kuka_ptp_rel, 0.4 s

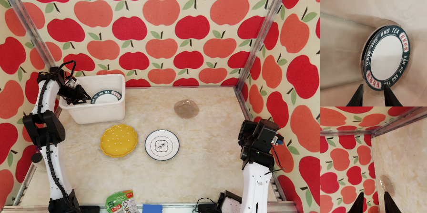R joints -28 48 39 -19 -12 84, 288 -413 220, 86 -22 -46, -45 11 -89, 32. L joints 14 139 139 -75 31 -8, 529 345 133, 34 -44 -83, 21 -83 52, 33. Camera -140 -54 858, 64 0 -76, -1 -100 -1

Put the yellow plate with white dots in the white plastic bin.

R: GRIP(32.8)
L: PTP_REL {A1 -0.69, A2 -10.70, A3 -7.62, A4 4.18, A5 3.53, A6 -2.17}
L: GRIP(33.5)
